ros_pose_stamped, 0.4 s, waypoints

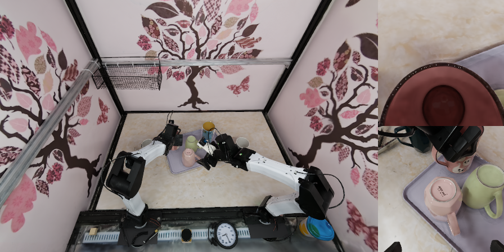R 267 -13 153, 39 65 -65, 86 -52 0, 93. L 424 159 99, 70 -5 -71, -7 -100 -1, 88. Camera -138 75 877, 64 -2 -76, -3 -100 0
right_pose: {position: {x: 0.2672, y: -0.0128, z: 0.1529}, orientation: {x: -0.791, y: -0.446, z: -0.365, w: 0.205}}
right_gripper: {position: 0.0929}
left_pose: {position: {x: 0.4236, y: 0.1595, z: 0.0991}, orientation: {x: 0.925, y: -0.036, z: 0.378, w: 0.010}}
left_gripper: {position: 0.0876}

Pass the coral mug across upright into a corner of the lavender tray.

right_pose: {position: {x: 0.2907, y: 0.0200, z: 0.1332}, orientation: {x: -0.778, y: -0.439, z: -0.395, w: 0.214}}
right_gripper: {position: 0.0883}
left_pose: {position: {x: 0.4226, y: 0.1603, z: 0.0893}, orientation: {x: 0.930, y: -0.037, z: 0.366, w: 0.007}}
left_gripper: {position: 0.0936}
